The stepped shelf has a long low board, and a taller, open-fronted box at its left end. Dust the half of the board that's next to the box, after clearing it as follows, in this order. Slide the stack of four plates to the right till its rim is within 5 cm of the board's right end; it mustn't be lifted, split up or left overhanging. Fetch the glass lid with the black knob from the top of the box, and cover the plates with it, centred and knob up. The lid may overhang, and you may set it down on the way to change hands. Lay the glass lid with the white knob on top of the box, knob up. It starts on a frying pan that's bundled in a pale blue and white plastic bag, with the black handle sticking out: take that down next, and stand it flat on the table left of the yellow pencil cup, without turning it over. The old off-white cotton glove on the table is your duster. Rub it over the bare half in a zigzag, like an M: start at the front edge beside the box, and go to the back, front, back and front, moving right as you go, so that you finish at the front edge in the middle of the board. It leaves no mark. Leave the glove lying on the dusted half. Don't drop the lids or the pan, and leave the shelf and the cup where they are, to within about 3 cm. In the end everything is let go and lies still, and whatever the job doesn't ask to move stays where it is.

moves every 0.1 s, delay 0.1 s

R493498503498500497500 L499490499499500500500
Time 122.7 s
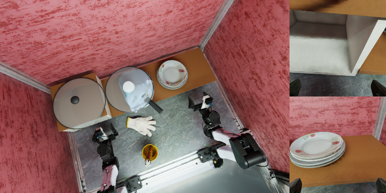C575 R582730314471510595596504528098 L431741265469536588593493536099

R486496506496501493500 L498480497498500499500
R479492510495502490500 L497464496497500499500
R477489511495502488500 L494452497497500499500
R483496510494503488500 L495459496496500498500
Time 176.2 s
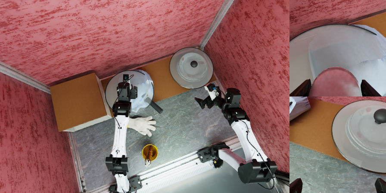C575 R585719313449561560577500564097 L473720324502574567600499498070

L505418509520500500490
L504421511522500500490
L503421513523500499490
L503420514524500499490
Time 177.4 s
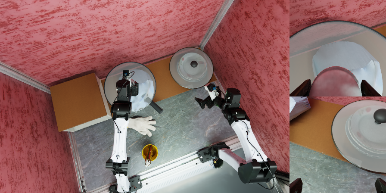C575 R585719313449561560577500564097 L475700326504564577600499496070

L499488499503499500490
L499488500504499500490
L498487501504500500490
L498486502505500500490
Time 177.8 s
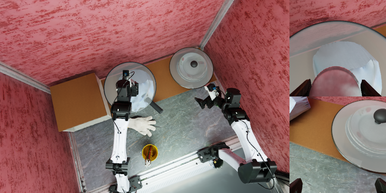C575 R585719313449561560577500564097 L475701326504565576600499496070

L498487502505500500490
L498488502504500500490
L499490502504500500490
L499496503
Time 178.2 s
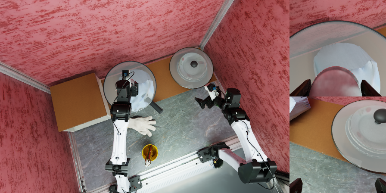C575 R585719313449561560577500564097 L475697325504563578600499496070

L499501503
L499506503
L500508502
L500507501
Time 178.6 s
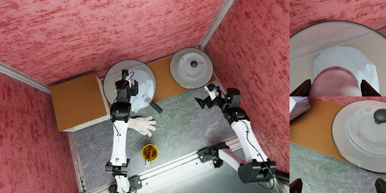C575 R585719313449561560577500564097 L475696326504561579600499496070

L500505501
L500504502
L501503502
L501501502
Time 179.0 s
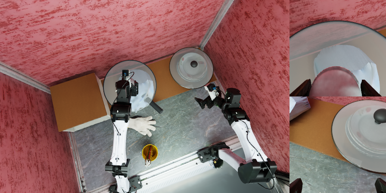C575 R585719313449561560577500564097 L475697326504562578600499496070

L500501502
hold
L500501502
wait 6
L493499500500498500490
L487498498
L475496495500495500490
L463494492500493500490
L453493488500491500490
L450490485500490500490
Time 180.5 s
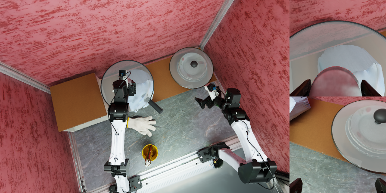C575 R585719313449561560577500564097 L467699326500563578600499501070

L452485482501490500490
L456479481503491500490
L459478480503492500490
L459479481504492500490
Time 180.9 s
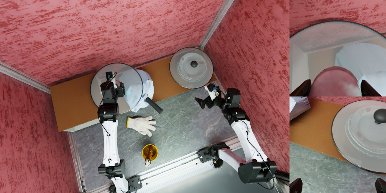C575 R585719313449561560577500564097 L452699322492564576599499512070

L458482482504492500490
L457487482503492500490
L457489483502492500490
L458489484502492501490
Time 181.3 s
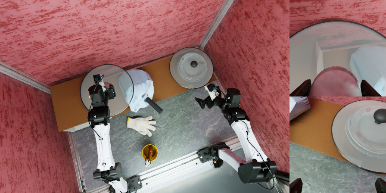C575 R585719313449561560577500564097 L437698318484563576598499521070

L460488484502492501490
L460488484502493500490
L460489483502492500490
L459489483502492500490
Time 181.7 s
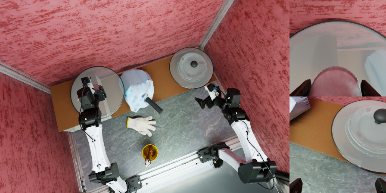C575 R585719313449561560577500564097 L423698315477563574595499530070

L459489484502492500490
L459489485502493500490
L459489487502493501490
L459490488502493500490
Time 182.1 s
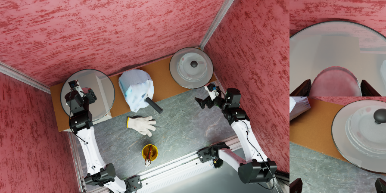C575 R585719313449561560577500564097 L409696310470562572592499539070

L461497490500493500490
L464509492498494498490
L476519495496496497490
L484533497494498496490
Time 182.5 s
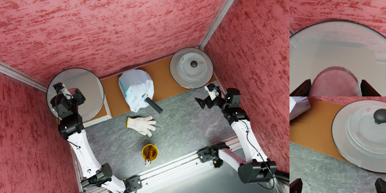C575 R585719313449561560577500564097 L396690306462557573588500547070

L490537498494499496490
L494535500495500497490
L497534501496500497490
L498526501
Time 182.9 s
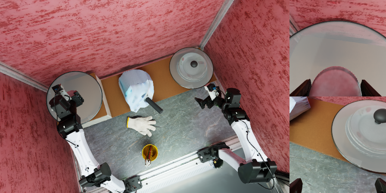C575 R585719313449561560577500564097 L394699305463562569588500548070

L497517502
L497508502
L498504500
L499504499
